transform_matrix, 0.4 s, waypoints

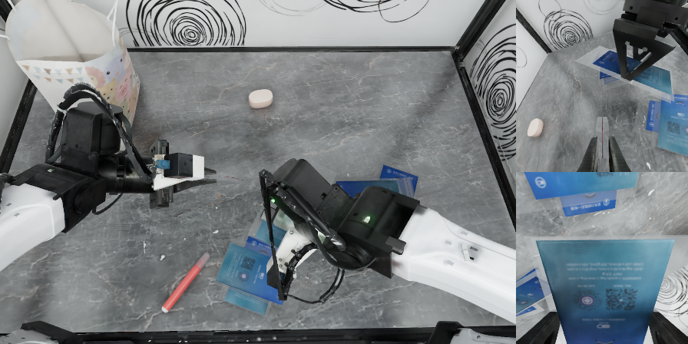R 233 -69 146, 48 18 -86, 31 88 36, 79. L 276 77 188, 18 -90 -40, -94 -4 -34, 10. Camera 3 1 721, 47 -1 -88, 0 -100 1
right matrix: -0.819 0.312 0.482 0.233 0.441 0.880 0.179 -0.069 -0.368 0.359 -0.858 0.146; gripper: 0.079
left matrix: -0.287 -0.941 0.181 0.276 -0.440 -0.038 -0.897 0.077 0.851 -0.337 -0.403 0.188; gripper: 0.010

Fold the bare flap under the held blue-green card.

right matrix: -0.931 0.345 0.121 0.181 0.354 0.934 0.055 -0.019 -0.094 0.094 -0.991 0.074; gripper: 0.065
left matrix: 0.166 -0.802 0.574 0.362 -0.497 -0.570 -0.654 0.162 0.852 -0.177 -0.494 0.247; gripper: 0.000
